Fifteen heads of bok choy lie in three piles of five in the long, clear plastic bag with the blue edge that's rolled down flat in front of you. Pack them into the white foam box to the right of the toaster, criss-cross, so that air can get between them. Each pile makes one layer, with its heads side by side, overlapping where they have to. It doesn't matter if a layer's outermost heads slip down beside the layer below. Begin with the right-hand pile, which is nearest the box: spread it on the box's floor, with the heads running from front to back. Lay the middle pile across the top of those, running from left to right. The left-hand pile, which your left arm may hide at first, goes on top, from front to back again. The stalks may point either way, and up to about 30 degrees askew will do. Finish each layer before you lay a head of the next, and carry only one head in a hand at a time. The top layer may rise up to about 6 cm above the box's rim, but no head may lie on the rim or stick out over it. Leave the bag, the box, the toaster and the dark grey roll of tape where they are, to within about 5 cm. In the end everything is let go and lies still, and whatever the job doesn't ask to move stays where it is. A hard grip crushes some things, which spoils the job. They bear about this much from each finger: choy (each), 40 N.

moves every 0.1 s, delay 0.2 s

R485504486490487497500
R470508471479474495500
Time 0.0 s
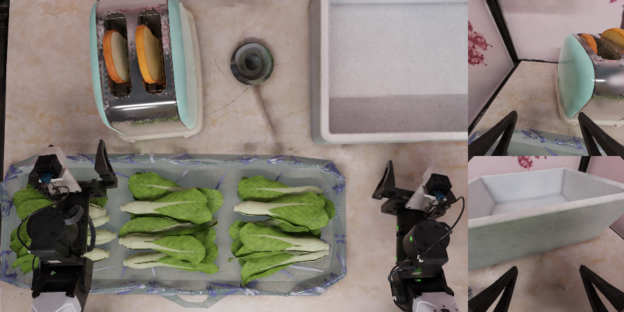C586 R586730255519543588597507476094 L421700268492539592599495511094

R457491461477461493500
R450478456478454492500
R447471458480450490500
R447470459482449489500
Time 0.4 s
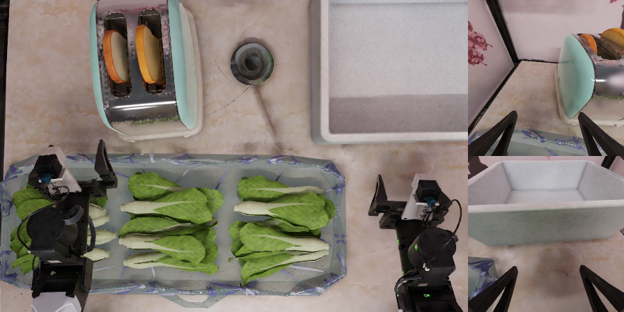C586 R578723247498553585600499503094 L421700268492539592599495511094

R448482460481448489495
R449490459482448488495
R449497459482448489491
R449499458482448489491
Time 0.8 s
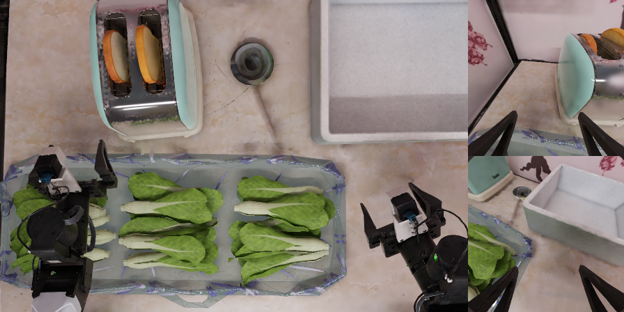C586 R566710239468564570587490548090 L421700268492539592599495511094

R450499459481448489491
R453496459482449489491
R455495462483452490491
R459494463484454491491
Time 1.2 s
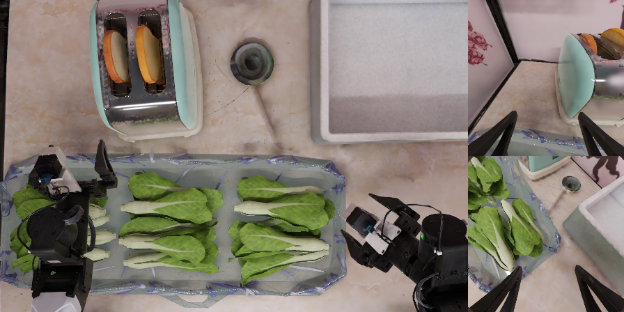C586 R552708232451578538551491585077 L421700268492539592599495511094

R463494472487462493491
R467493480490470495491
R480495484492481498491
R491497486494489499492
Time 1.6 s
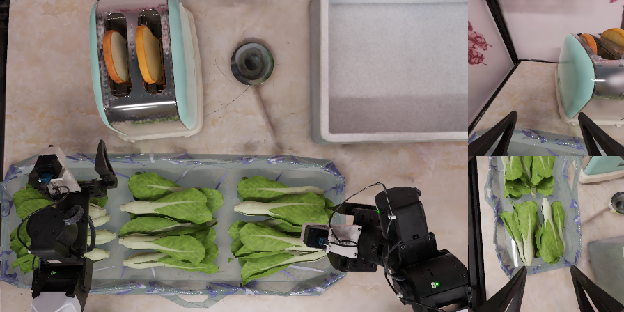C586 R540705228449586509512497599064 L421700268492539592599495511094

R498498487495495500495
R499498490496497501500
R498497492496498501500
R498497493497498501500
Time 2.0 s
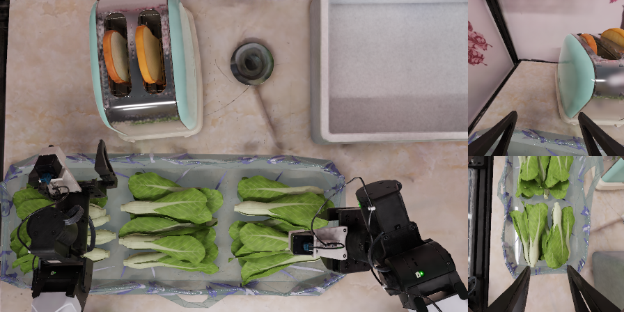C586 R539705226451587503505499600056 L421700268492539592599495511094

R497497494497498502500
R497498496
R498499497
hold
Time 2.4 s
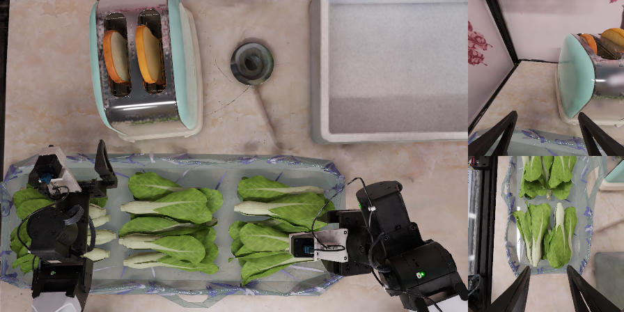C586 R538704225450587501503501600056 L421700268492539592599495511094

hold
hold
hold
hold
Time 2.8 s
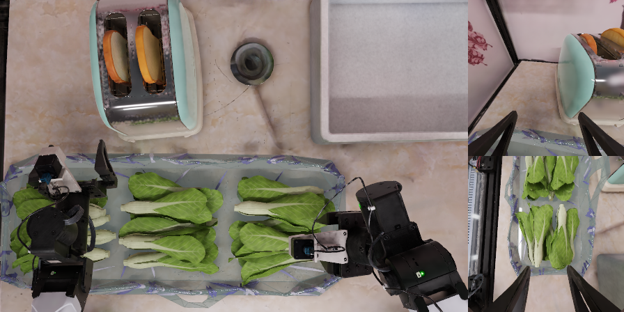C586 R538704224449586499503502600056 L421700268492539592599495511094

R490511516503504501500
R481521531506507502500
R470537540506509502495
R467550542504510501495
R468555534503509500492
R470554528503508500494
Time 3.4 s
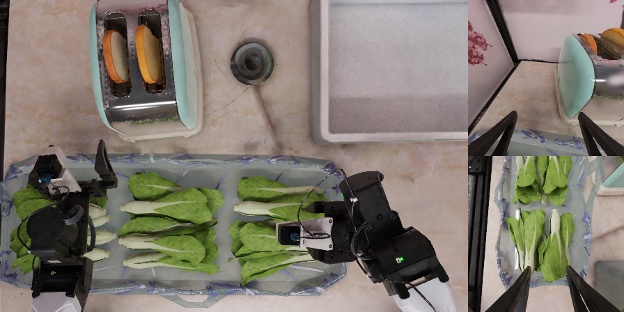C586 R530713231448585502506501600052 L421700268492539592599495511094

R475547518504506500500
R479541513503504499500
R485533509503504499500
R489527506502503499500
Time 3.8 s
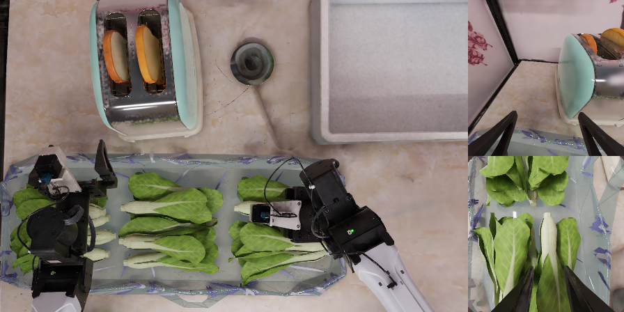C586 R521729234448586502508503600046 L421700268492539592599495511094

R496521504502503499500
R499518503502503498500
R500520502502502498495
R501523502501502498495
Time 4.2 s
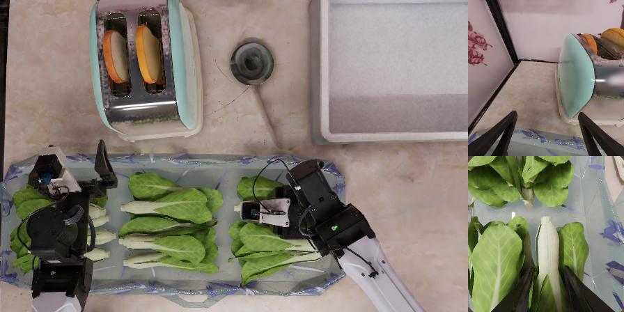C586 R518733235448585502509503600046 L421700268492539592599495511094

R501522501501502497491
R502522500500501497491
R503523498499501496491
R504524496499501496491
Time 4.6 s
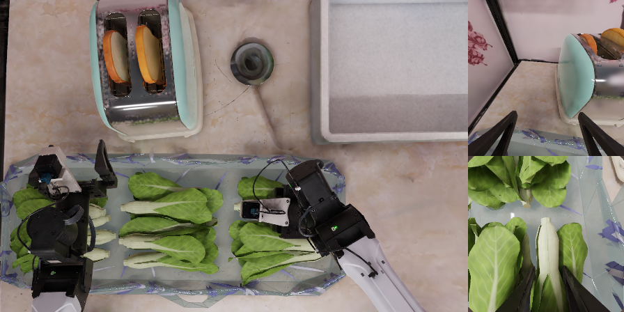C586 R518734235447585503510502599037 L421700268492539592599495511094

R506516493497501495491
R508509490496501494491
R509491489495501493491
R509474488495501493495
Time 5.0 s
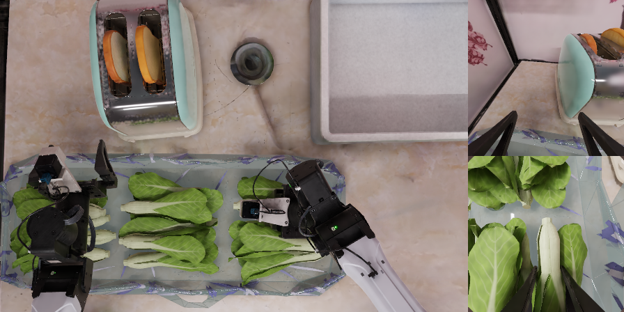C586 R517734235447585503510502599034 L421700268492539592599495511094

R506459495499501495495
R502447504504501499495
R501456506506501501506
R502472503505501500500
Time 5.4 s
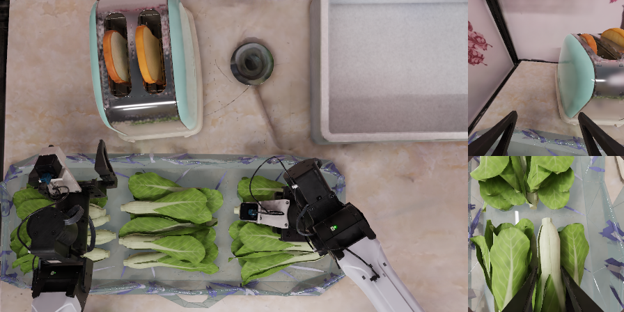C586 R518726234450587500510506599033 L421700268492539592599495511094

R505489498
R505495498
R504494501502501499500
R503494502503501499500
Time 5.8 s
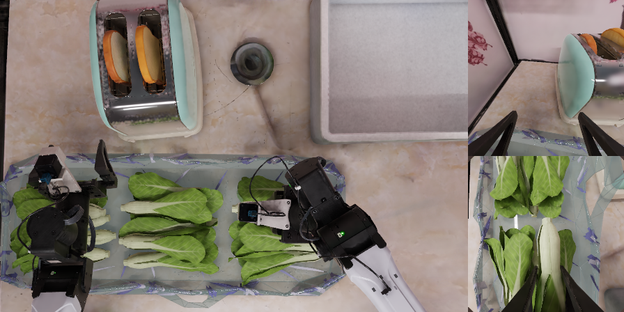C586 R517720234450586501510505599033 L421700268492539592599495511094

R503494502503501499500
R502494503503501500500
R501495502
hold
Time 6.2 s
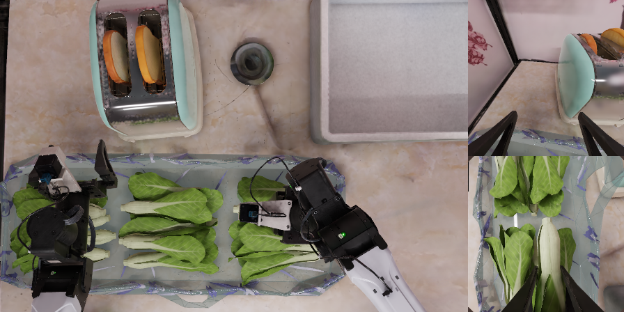C586 R518719235450587503510503599033 L421700268492539592599495511094

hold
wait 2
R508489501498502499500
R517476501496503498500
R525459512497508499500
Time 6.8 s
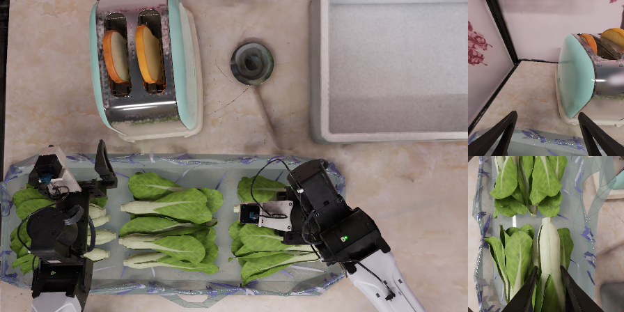C586 R518718235450587503510502599033 L421700268492539592599495511094

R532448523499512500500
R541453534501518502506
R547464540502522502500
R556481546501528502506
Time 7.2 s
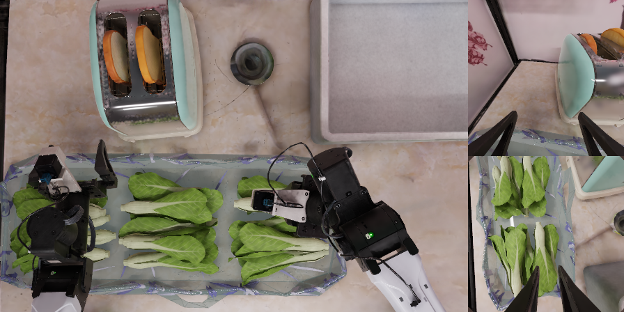C586 R526703244450586512522499598028 L421700268492539592599495511094

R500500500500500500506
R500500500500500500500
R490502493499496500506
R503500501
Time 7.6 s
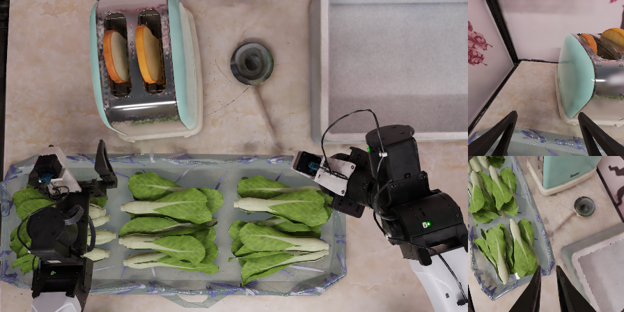C586 R534698251451585521534497594023 L421700268492539592599495511094

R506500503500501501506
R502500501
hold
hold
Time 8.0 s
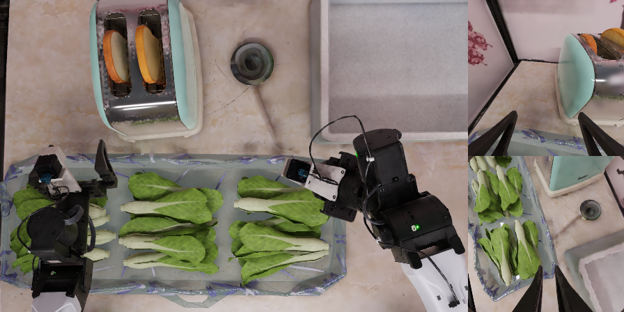C586 R534698251451585521535497594018 L421700268492539592599495511094

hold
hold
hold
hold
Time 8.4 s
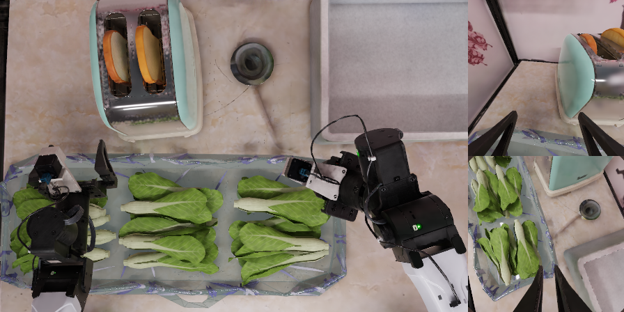C586 R535698251451584521535497594018 L421700268492539592599495511094

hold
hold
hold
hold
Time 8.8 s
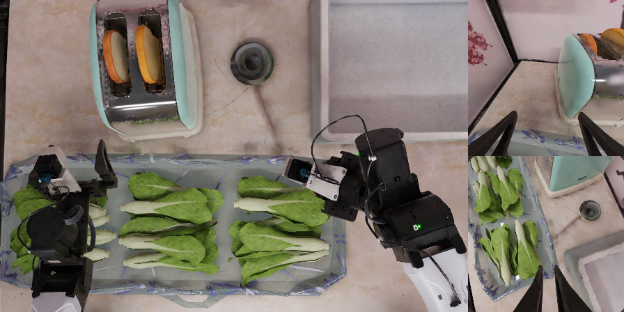C586 R534698251450584521535497594018 L421700268492539592599495511094

R495511496501496500514
R490521491502492500505
R484536481502487499511
R480545476502484499507
